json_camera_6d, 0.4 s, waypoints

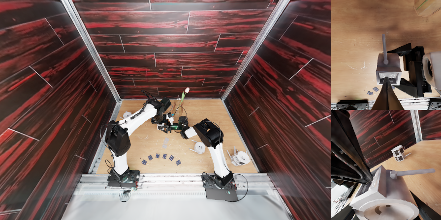R -39 128 792, -100 -2 7, 7 -36 93, 72. L -41 99 746, 2 49 87, 100 3 -4, 0. Camera 795, -1 -63 -78
{"right": {"position": [-0.039, 0.128, 0.792], "rotation": [-0.009, -0.933, -0.359, 0.071, -0.359, 0.931], "gripper": 0.072}, "left": {"position": [-0.041, 0.099, 0.746], "rotation": [0.046, -0.872, 0.488, 0.999, 0.031, -0.039], "gripper": 0.000}}

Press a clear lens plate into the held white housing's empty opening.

{"right": {"position": [-0.038, 0.124, 0.787], "rotation": [0.005, -0.922, -0.387, 0.057, -0.386, 0.921], "gripper": 0.031}, "left": {"position": [-0.038, 0.109, 0.764], "rotation": [0.051, -0.864, 0.501, 0.999, 0.037, -0.038], "gripper": 0.000}}
